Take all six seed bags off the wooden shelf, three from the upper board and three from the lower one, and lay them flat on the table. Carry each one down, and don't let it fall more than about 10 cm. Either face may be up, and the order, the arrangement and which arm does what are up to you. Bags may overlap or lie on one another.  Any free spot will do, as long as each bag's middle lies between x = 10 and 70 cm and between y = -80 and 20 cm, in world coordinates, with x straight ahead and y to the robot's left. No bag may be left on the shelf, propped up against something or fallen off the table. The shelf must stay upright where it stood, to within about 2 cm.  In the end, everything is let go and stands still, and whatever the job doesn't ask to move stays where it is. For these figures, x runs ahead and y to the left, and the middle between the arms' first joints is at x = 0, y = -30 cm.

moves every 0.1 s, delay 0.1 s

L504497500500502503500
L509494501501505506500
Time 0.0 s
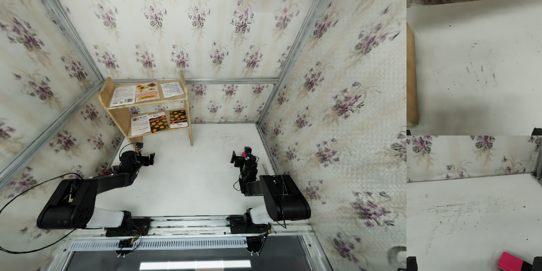C550 R563672361509522597599504490090 L409680364502548588599508493090

L520486502502512516500
L531475504504518524500
L541464506507523533500
L544457508509525538500
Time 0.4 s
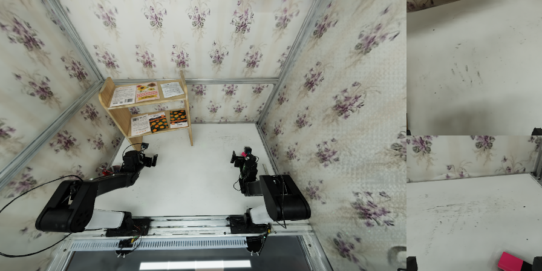C550 R563672361509522597599504490090 L417678363508548587596521480090

L546457507509525542500
L545460506509523545500
L547460507509521547500
L548459509509519548500
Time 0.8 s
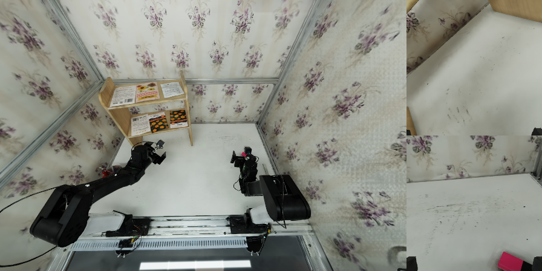C550 R563672361509522597599504490090 L435666365516544588572556459090

L551455515510516549500
L552457520509514551500
L547466521507509548500
L541471519506506544500
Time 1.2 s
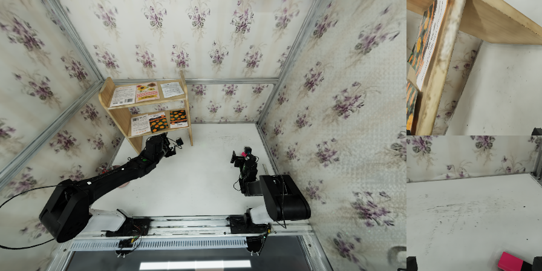C550 R563672361509522597599504490090 L456650370518539590531585457090

L525481513504502535500
L514487509503500527500
L502495505501498517500
L497499503500498511500
